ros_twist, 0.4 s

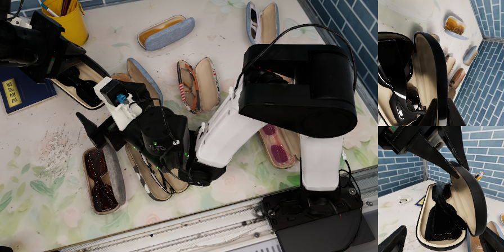R 259 68 168, 82 57 0, 57 -82 6, 89. L 327 89 236, 39 -57 -73, 43 -59 69, 11. Camera -143 -11 694, 50 -12 -86, -25 -97 -1

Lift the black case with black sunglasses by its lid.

right_twist: {linear: {x: 0.000, y: 0.000, z: 0.001}, angular: {x: 0.00, y: 0.00, z: 0.00}}
right_gripper: {position: 0.085}
left_twist: {linear: {x: 0.000, y: 0.000, z: 0.000}, angular: {x: 0.00, y: 0.00, z: 0.00}}
left_gripper: {position: 0.000}
